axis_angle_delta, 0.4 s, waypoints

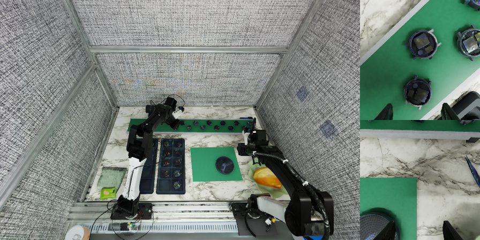R 297 -304 114, 55 0 -84, 0 -100 0, 52. L 502 98 78, 29 -24 -92, -69 -73 -3, 52. Camera -131 69 885, 64 -1 -77, -1 -100 1

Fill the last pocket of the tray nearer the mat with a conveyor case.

right position: 0.0 0.0 0.0; rotation: -0.83 -0.46 0.31 0.1; gripper: 5.2
left position: 0.1 -0.3 -0.6; rotation: -0.87 0.45 -0.22 2.3
